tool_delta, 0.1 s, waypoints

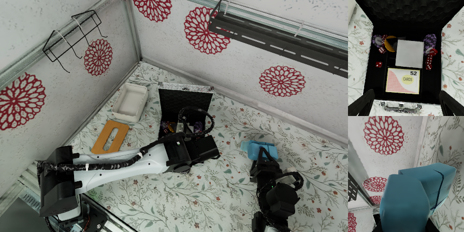R 308 640 199, 12 18 98, -5 98 -17, 34. L 27 632 239, 5 81 58, 100 -1 -6, 92. Camera 764, -1 87 49, 100 1 0

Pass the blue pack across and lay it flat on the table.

R514499521501498497488 L509511525497504496501
